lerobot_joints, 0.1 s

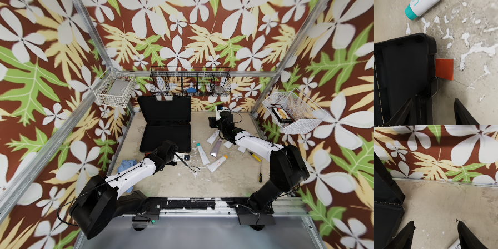R joints 23 100 67 8 10 9, 489 -124 202, 88 19 -43, 18 -98 -7, 55. L joints -32 75 35 -12 -1 64, 278 132 83, 52 -31 -79, -83 2 -56, 55. Camera -45 63 797, 63 0 -78, 0 -100 0
{"right_j1.pos": 22.7, "right_j2.pos": 99.8, "right_j3.pos": 67.1, "right_j4.pos": 7.5, "right_j5.pos": 10.5, "right_j6.pos": 9.1, "right_grip.pos": 59, "left_j1.pos": -32.0, "left_j2.pos": 74.8, "left_j3.pos": 34.9, "left_j4.pos": -12.0, "left_j5.pos": -1.4, "left_j6.pos": 64.3, "left_grip.pos": 59}

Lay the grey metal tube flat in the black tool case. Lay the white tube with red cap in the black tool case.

{"right_j1.pos": 16.8, "right_j2.pos": 93.4, "right_j3.pos": 58.8, "right_j4.pos": 1.4, "right_j5.pos": 16.9, "right_j6.pos": 16.9, "right_grip.pos": 60, "left_j1.pos": -41.0, "left_j2.pos": 90.8, "left_j3.pos": 51.0, "left_j4.pos": -15.4, "left_j5.pos": -14.0, "left_j6.pos": 31.4, "left_grip.pos": 59}
